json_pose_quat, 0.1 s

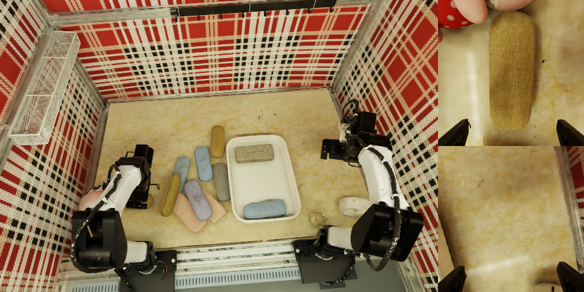R 297 -390 167, 39 -9 -92, -22 -98 0, 92. L 226 340 83, 1 31 -95, 100 -4 0, 89. Camera -115 46 977, 51 -2 -86, -7 -100 -2
{"right": {"position": [0.297, -0.390, 0.167], "rotation": [0.023, 0.973, -0.107, 0.201], "gripper": 0.092}, "left": {"position": [0.226, 0.340, 0.083], "rotation": [0.108, -0.711, -0.686, -0.112], "gripper": 0.089}}

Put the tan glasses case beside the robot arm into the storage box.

{"right": {"rotation": [0.022, 0.974, -0.107, 0.201]}, "left": {"position": [0.221, 0.352, 0.088], "rotation": [0.132, -0.708, -0.681, -0.129]}}
